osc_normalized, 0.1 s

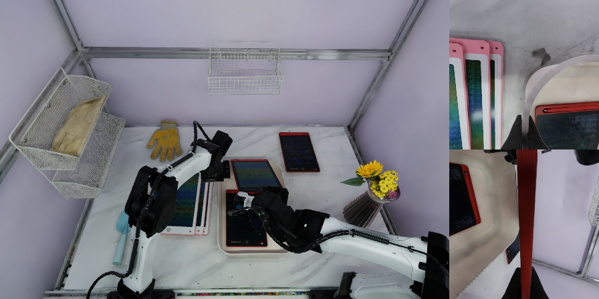R 280 -83 207, 90 2 -44, 44 -4 90, 5. L 410 74 69, 23 -13 -96, 0 -99 14, 4. Camera -126 65 895, 63 -1 -77, -1 -100 1

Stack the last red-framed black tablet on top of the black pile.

[0.042, -0.083, 0.004, 0.003, -0.003, -0.007, 1.00, 0.000, 0.000, 0.000, 0.000, 0.000, 0.000, 1.00]
